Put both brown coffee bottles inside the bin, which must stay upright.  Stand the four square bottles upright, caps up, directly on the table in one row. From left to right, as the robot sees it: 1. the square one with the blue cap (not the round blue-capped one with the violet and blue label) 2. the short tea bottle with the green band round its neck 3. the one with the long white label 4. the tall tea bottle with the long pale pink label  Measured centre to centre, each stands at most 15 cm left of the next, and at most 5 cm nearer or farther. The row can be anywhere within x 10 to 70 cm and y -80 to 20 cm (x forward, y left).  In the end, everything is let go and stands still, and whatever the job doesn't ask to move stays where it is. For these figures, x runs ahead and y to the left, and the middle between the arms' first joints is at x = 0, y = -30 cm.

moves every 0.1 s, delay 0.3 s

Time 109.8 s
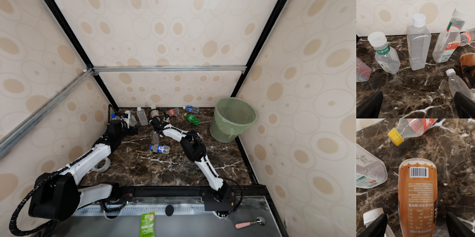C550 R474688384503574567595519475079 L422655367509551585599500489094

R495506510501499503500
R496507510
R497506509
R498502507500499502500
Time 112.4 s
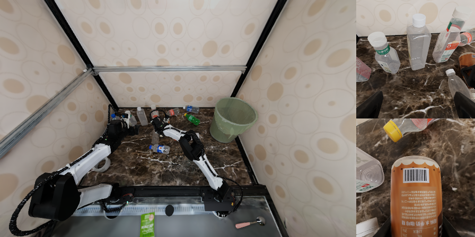C550 R474693387501575567595521475053 L422655367509551585599500489094

R515483495496498497490
R517470496497498498490
R518457498
R520444499
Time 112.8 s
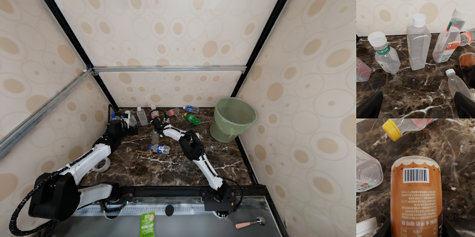C550 R474693386501575566595519476053 L422655367509551585599500489094

R519433499
R527424500501500504490
R536419501501501504490
R547422503501504505490
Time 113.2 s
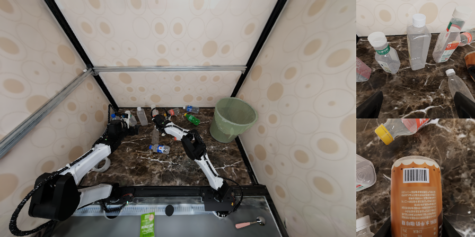C550 R479688385504578562596514475053 L422655367509551585599500489094

R553427502500506505490
R554432500500506505490
R552435497501506505490
R550435495502505506490
